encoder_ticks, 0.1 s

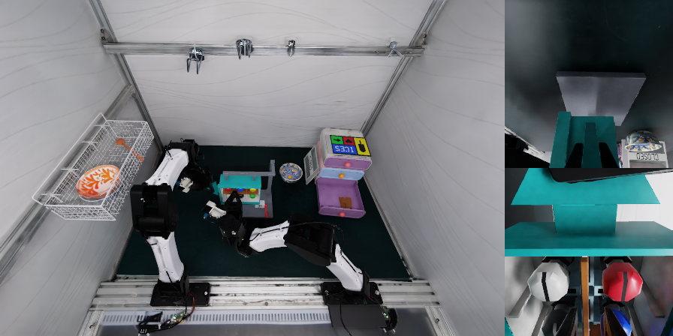R joints 70 131 78 50 71 -86, 327 123 154, 100 -3 -3, 2 -1 100, 23. L joints -3 111 97 -77 25 -91, 363 224 144, -2 -42 -91, 100 -1 -2, 10. Camera -125 64 865, 64 -2 -76, -1 -100 1
2844,3541,2933,2617,2859,1071,23,2019,3309,3155,1176,2328,1009,10

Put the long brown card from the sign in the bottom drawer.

2834,3550,2942,2619,2844,1063,8,2019,3309,3155,1176,2328,1009,0
